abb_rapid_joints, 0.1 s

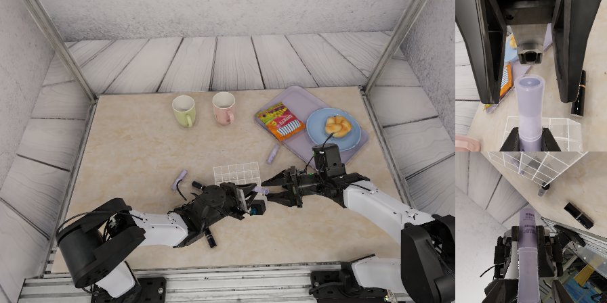R joints 15 78 37 -12 -65 84, 231 -89 151, 3 94 -34, -70 -22 -68, 39. L joints -55 96 32 46 0 47, 251 -51 120, 55 -78 -31, -68 -20 -71, 15. Camera -83 26 873, 53 -1 -85, -3 -100 -1
T_ROB_R: MoveAbsJ [14.7,78.0,37.0,-12.2,-65.0,83.5], vmax, fine, tool0;
T_ROB_R: g_MoveTo 39.4;
T_ROB_L: MoveAbsJ [-55.2,95.7,31.5,46.0,-0.2,47.4], vmax, fine, tool0;
T_ROB_L: g_MoveTo 15.4;

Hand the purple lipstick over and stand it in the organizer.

T_ROB_R: MoveAbsJ [15.5,78.5,35.8,-7.1,-62.8,86.3], vmax, fine, tool0;
T_ROB_R: g_MoveTo 39.8;
T_ROB_L: MoveAbsJ [-55.2,95.7,31.5,45.9,-0.2,47.4], vmax, fine, tool0;
T_ROB_L: g_MoveTo 0.0;
